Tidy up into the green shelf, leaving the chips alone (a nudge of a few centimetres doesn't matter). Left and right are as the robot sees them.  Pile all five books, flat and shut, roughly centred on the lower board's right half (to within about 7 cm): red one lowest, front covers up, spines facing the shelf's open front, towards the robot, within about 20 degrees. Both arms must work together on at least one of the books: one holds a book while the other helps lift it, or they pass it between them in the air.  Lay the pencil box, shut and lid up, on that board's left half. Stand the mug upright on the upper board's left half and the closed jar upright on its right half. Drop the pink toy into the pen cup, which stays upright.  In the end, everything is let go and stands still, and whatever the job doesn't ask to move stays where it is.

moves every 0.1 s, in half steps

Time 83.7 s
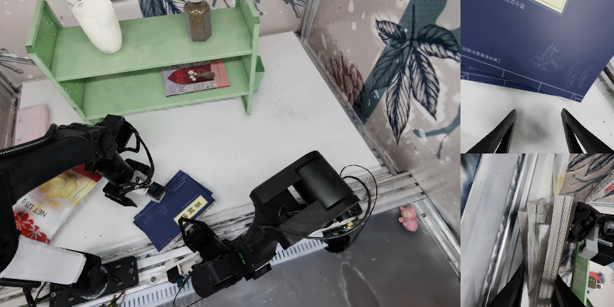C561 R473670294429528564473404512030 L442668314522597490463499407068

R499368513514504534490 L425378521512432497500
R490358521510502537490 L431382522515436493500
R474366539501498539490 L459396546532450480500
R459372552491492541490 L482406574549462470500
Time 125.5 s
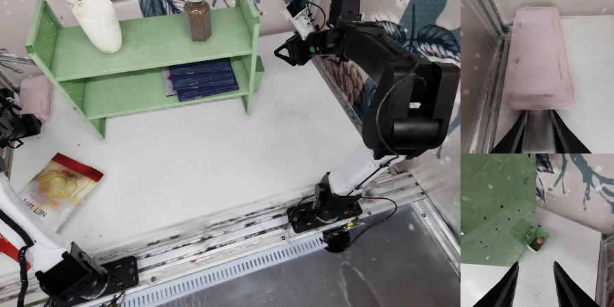C561 R541624408438555556568501574049 L338678379480572567596499529037

L485492561509498502500
L487490558509500502500
L489492552507500503500
L492490547506500501500
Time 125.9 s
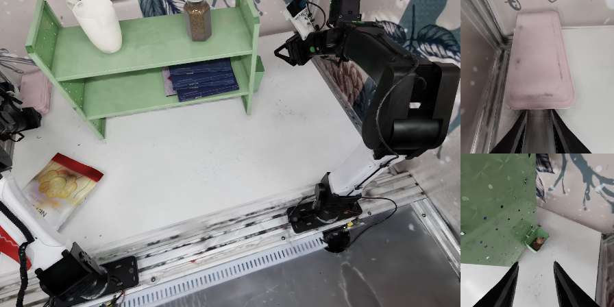C561 R541624408438555556568501574049 L335678386480570569596500528037

L495490540506498501500
L496490538
L498488529509492494495
L501486520513486487495
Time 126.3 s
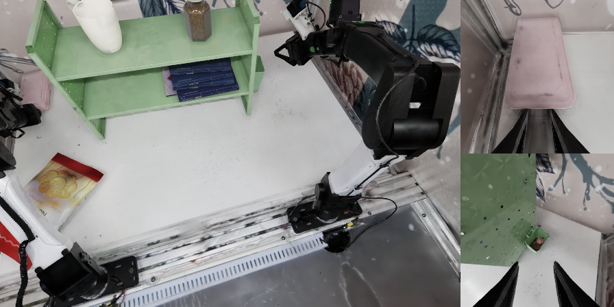C561 R541624408438555556568501574049 L334678390480569570596498530034

L503480512523474474487
L502478508530464462489
L504474501536456453484
L508472498539452446489
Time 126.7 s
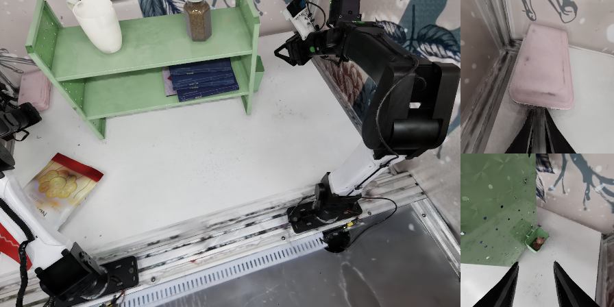C561 R541624408438555556568501574049 L334677390478563575588479543015

L508472500539448438492
L507474503540442433500
L503476505540438425500
L504480507540434421500
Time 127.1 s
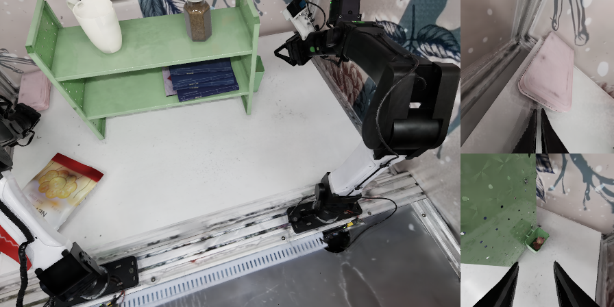C561 R541624408438555556568501574050 L335677389476556579562446557008

L500482508539432417500
L499486506539430417500
L499488506539428417500
L502490508539428419500
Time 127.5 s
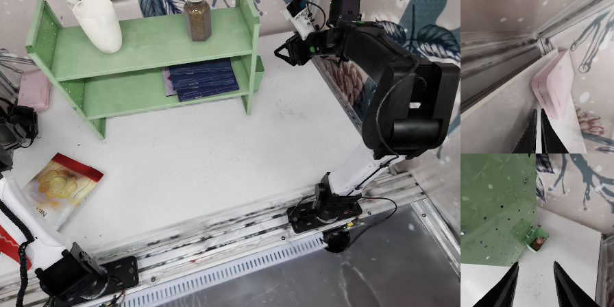C561 R541624408438555556568501574050 L334677389472553580515420558008

L502490510532440433500
L504490509527452447500
L502490508517468467500
L499488506511480483500
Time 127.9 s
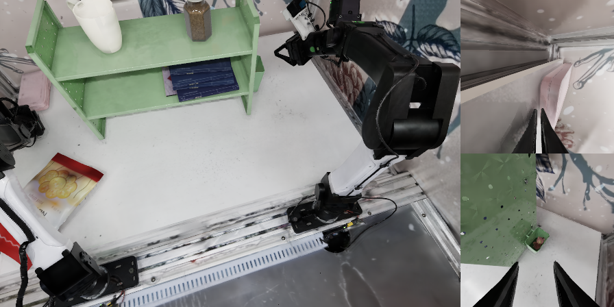C561 R541624408438555556568501574050 L335677389468552579483415549008

L499488506506488492500
L501488506503492497500
L501488506504492499500
L502488508502494502500
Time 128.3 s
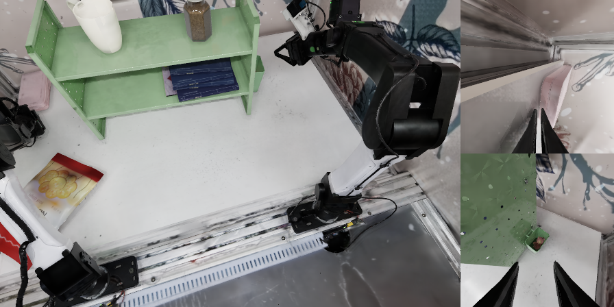C561 R541624408438555556568501574050 L335677390468552579478415548008

L501488506
L499488504
L498488502
L496490501
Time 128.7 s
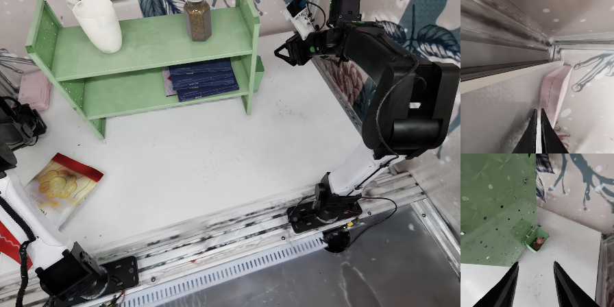C561 R541624408438555556568501574050 L335677390466552578478415547008

L496490501
L496490501
L496490501
L498490500
L498490500
L498490500
L498490502
L498490502
L498492502
L498492502
L498496502
hold
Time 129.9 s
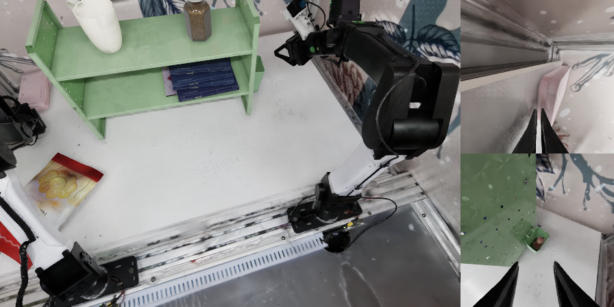C561 R541624408438555556568501574050 L335677390466552579478414547008

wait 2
L497498507
L495498513
L490500521
L490504527
L491508525
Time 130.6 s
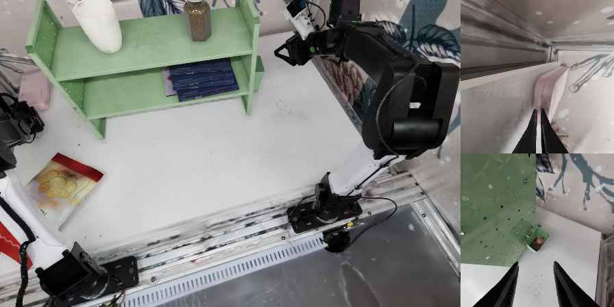C561 R541624408438555556568501574050 L334675391466553578477415548008

L492504527
L492498527505500503500
L492494527507500505500
L493488524508500506500
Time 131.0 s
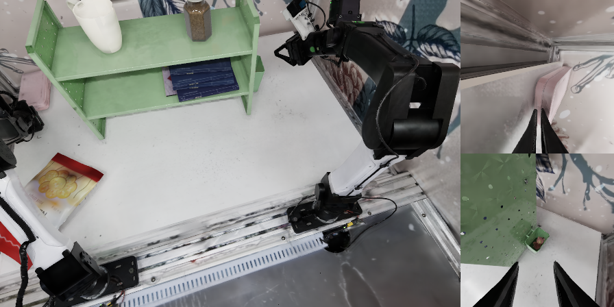C561 R541624408438555556568501574050 L334675391467555577476417550008

L493482522510500506500
L495476522510500506508
L494470520510500506508
L494464520512500508515
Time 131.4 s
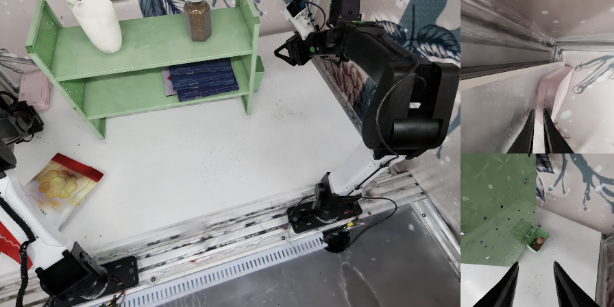C561 R541624408438555556568501574050 L335676390468557576475418551017

L494454520514500509511
L494448520519500510517
L495448522521500512512
L495450524523500513513
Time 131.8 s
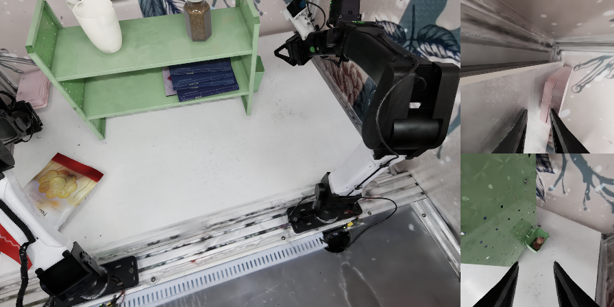C561 R541624408438555556568501574050 L335675389467557576475418551036

L494452526526502515507
L494452526528502514511
L494452528528502514508
L494454528528502514511
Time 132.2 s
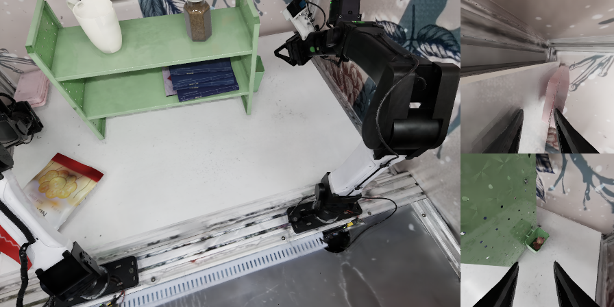C561 R541624408438555556568501574050 L335673389466552578477415547048

L495454530530502514507
L495456532530502514508
L493456532532502515500
L493456534532502515506
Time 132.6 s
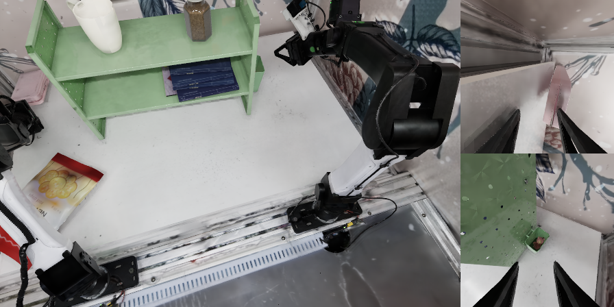C561 R541624408438555556568501574050 L334672389464547581479412542058

L493458534535502517500
L494460536535502517506
L496466536534502515500
L499482531527502512500
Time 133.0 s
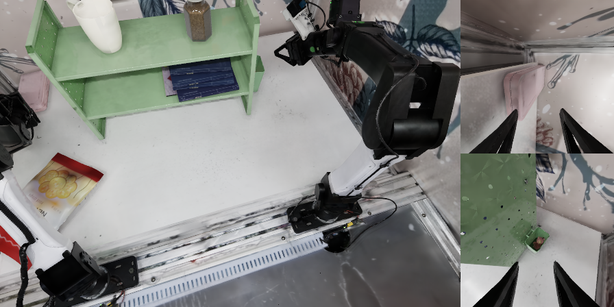C561 R541624408438555556568501574050 L333663392461531586487405529064

L501506522520502506500
L500518516515502503500
L498520519515502503500
L497518523515502503500
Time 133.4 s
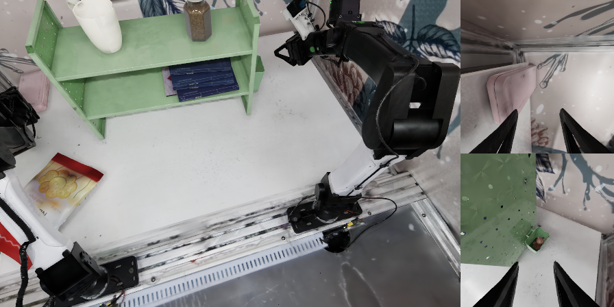C561 R541624408438555556568501574050 L332660394459522589492402520064

L498518527515502503500
L498516527513502501500
L500518527513502501500
L498518527510502500495
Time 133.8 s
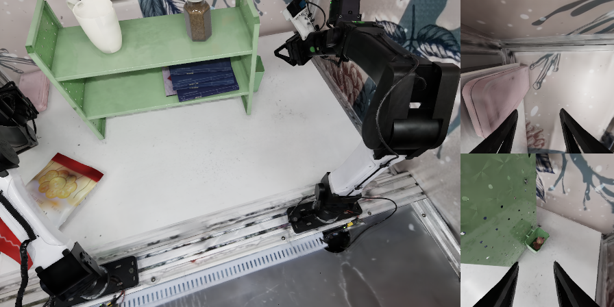C561 R541624408438555556568501574050 L331657398459514590495401513063

L498520527510502500495
L498524527510502500500
L499524523510502500500
L500526518508500498500
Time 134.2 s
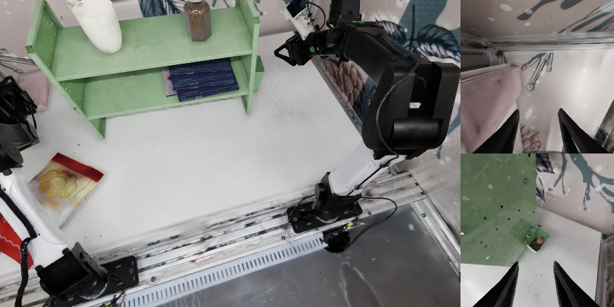C561 R541624408438555556568501574050 L330654401460507591498400507059

L500524518508500498500
L499528515
L499532515
L499542513
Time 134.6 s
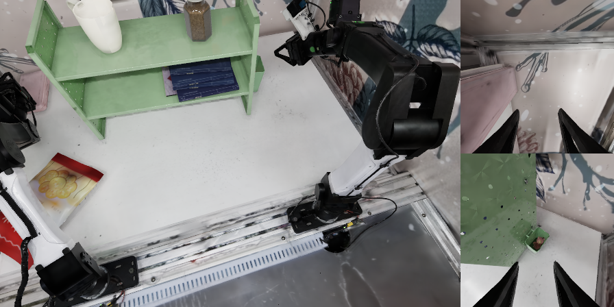C561 R541624408438555556568501574050 L330652403459503591499400503059

L499546513
L500500500500500500500
L500500500
hold
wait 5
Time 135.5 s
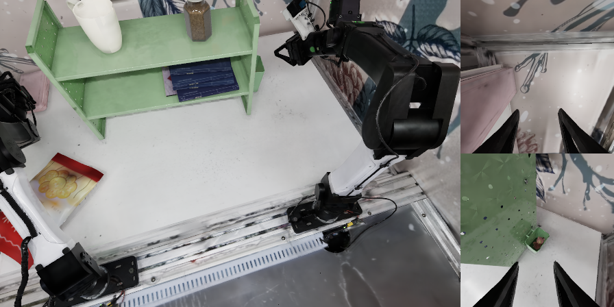C561 R541624408438555556568501574050 L329652404459503591499400503059

L503510487493500497488
L509518475488500494488
L516534451477500489476
L521544438468500485482
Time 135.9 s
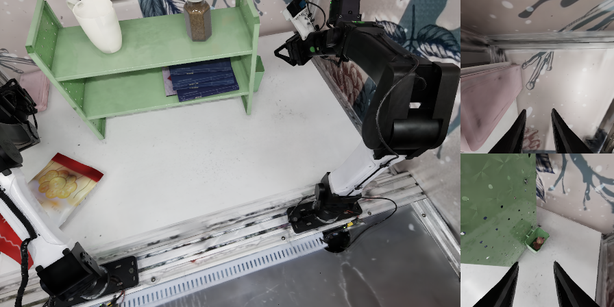C561 R541624408438555556568501574050 L332655399459511591495401510035

L520554426461500482472
L515558421457500481481
L513568431459502483485
L514578445461504482494
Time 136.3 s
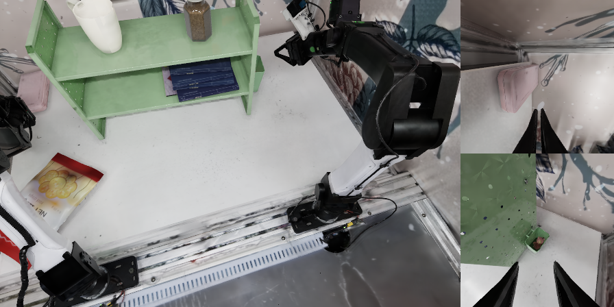C561 R541624408438555556568501574050 L334659388460530586487405527005

L512586471465504483500
L511592485467504483500
L505586497472504486500
L499582506475502487500
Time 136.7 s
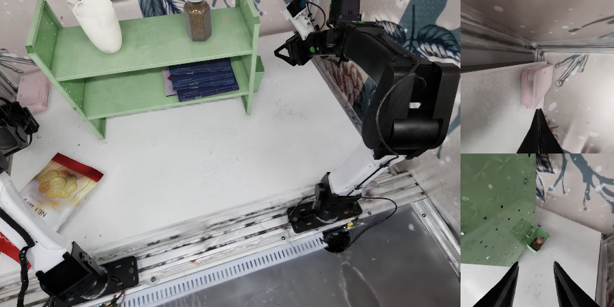C561 R541624408438555556568501574050 L335666386462543582482410539002

L497578515479502490500
L499582515481502490500
L501576514486502491500
L502564516488500492500
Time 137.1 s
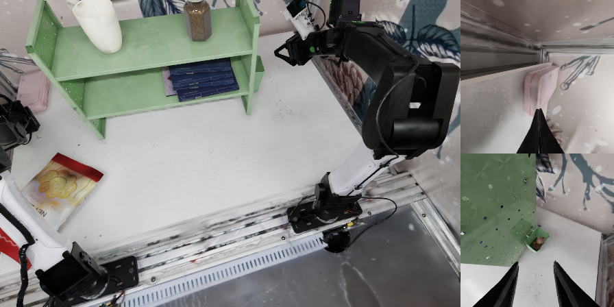C561 R541624408438555556568501574050 L334670389464547580480412543002

L500554516490500494500
L500548516491500496500
L500550510493500495500
L503552503490500494500
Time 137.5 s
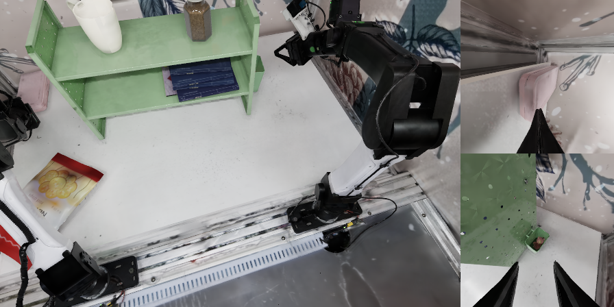C561 R541624408438555556568501574050 L333669391464547580481412543002

L504556499490500494500
L504554499490500494500
L502552502493500495500
L502552502493500495500
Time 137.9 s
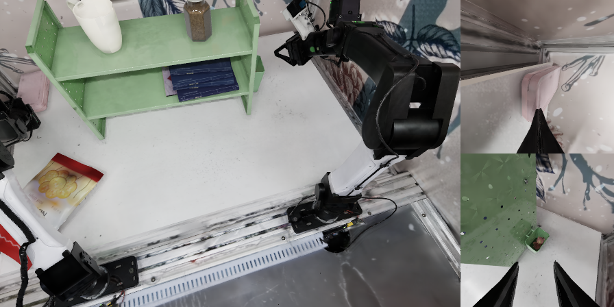C561 R541624408438555556568501574050 L333671392464548580480412544002

L504546499493500495500
L507540494493500495500
L508540492492500494505
L510540490492500494505
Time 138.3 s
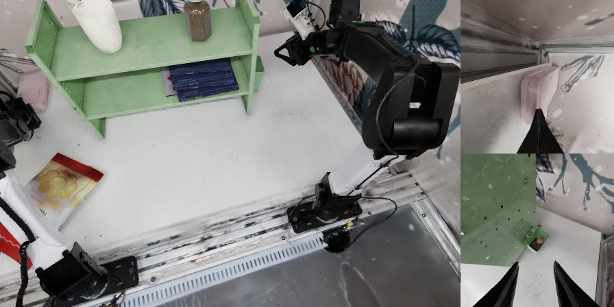C561 R541624408438555556568501574050 L332671393464547581481412543002

L510538490490500494500
L509538488490500492500
L509538488490500492500
L509538488490500492500
L514536478490500492500
L517536467490500492500
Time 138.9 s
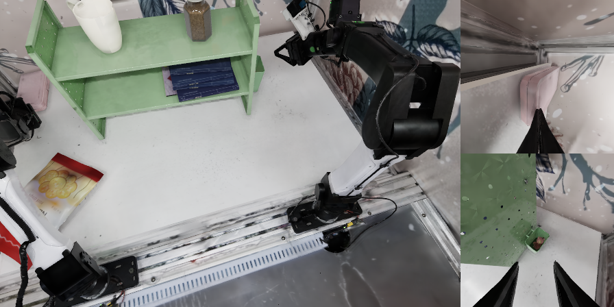C561 R541624408438555556568501574050 L332671393463546581482411542002

L519536459490500492500
L520532452488500492500
L519534457485500489500
L515536466485500489500
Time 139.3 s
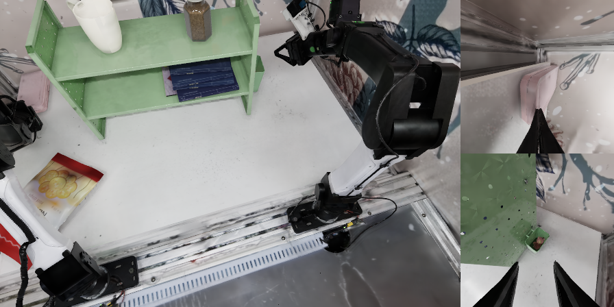C561 R541624408438555556568501574050 L334671391463544582484410540002

L512538473485500489500
L513542475485500489500
L512542479485500489500
L509540484485500489500
L505540487485500489500
L504540489485500489500
L502540491487498489500
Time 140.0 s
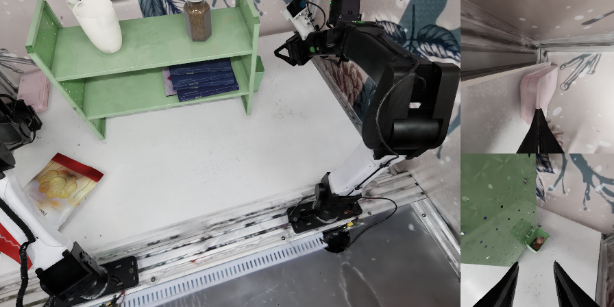C561 R541624408438555556568501574050 L333671392463544582483410541002

L503540493488498491500
L503540495488498491500
L503540497488500491500
L506540492487500489500
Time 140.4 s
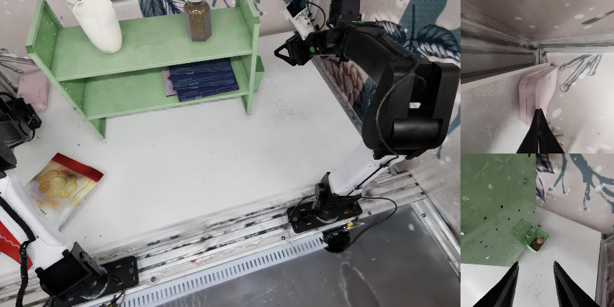C561 R541624408438555556568501574050 L332671393463544582483410541003

L509540488487498489500
L511542485487498489500
L511540483488498491500
L511540483488498491500
L511540483488498491500
L511540483488500491500
L511540483488500491500
L514528478490500490500
L515518474490500490500
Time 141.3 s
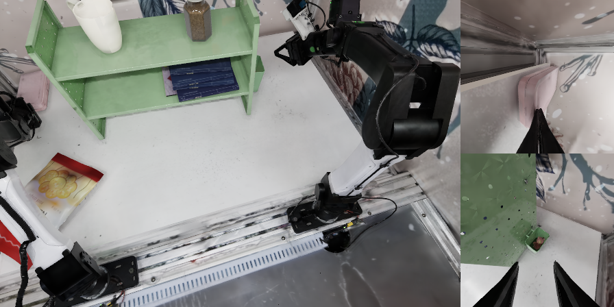C561 R541624408438555556568501574050 L332671394463544582483410541003

L517506465490498490500
L519496457490500490500
L521500448490500490500
L518502445490500492500
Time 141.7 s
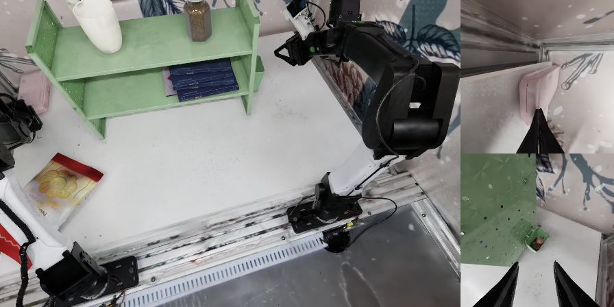C561 R541624408438555556568501574050 L335671390464547581482412543003

L515512456492500492500
L508520463492500494500
L502524475492500494500
L502530481492500492500
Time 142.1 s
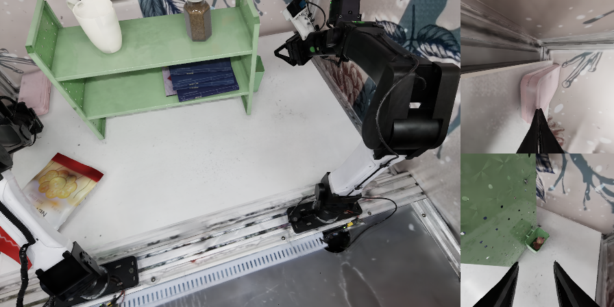C561 R541624408438555556568501574050 L336671388464546581482411543003

L501532485492500492500
L498532490492500492500
L498532490492500492500
L501534485490500492500
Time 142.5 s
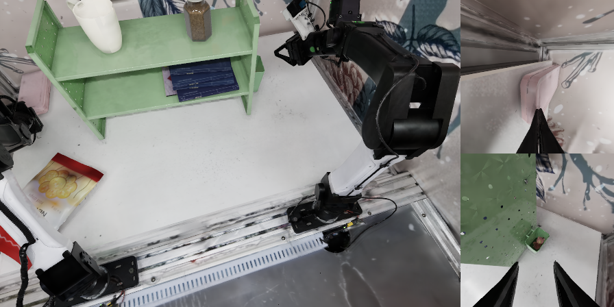C561 R541624408438555556568501574050 L335671389464546581483411543003

L504534483490498490500
L504534481490498490500
L504534481490500492500
L502532481490498492500
L502532483492498492500
L502530483492500492500
L503516485492500492500
L503502485492500494500
L501486487492498494500
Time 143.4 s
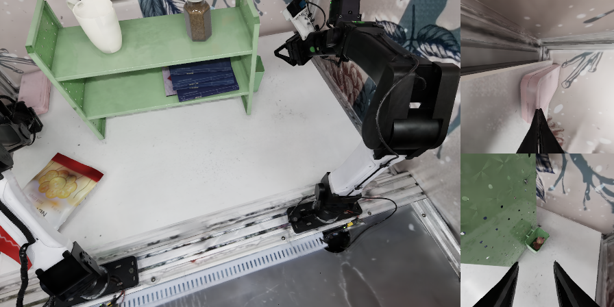C561 R541624408438555556568501574050 L335671389464546581482411543003

L502468489494498493500
L504460483495498495500
L505450478
L508454461
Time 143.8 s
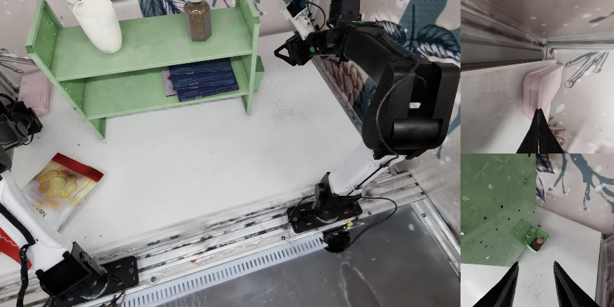C561 R541624408438555556568501574050 L337673386467554577477416549003

L509456449502498500500
L497432468512500509500
L487422489518500514500
L483432508520502516500
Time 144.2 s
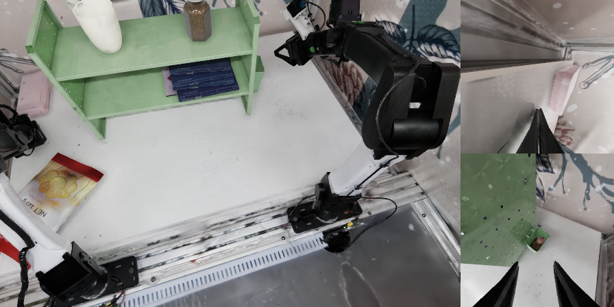C561 R541624408438555556568501574050 L340678378469560574473420554003

L483444516520502516500
L484454518520502516500
L482464519518500514500
L482462519518500514500
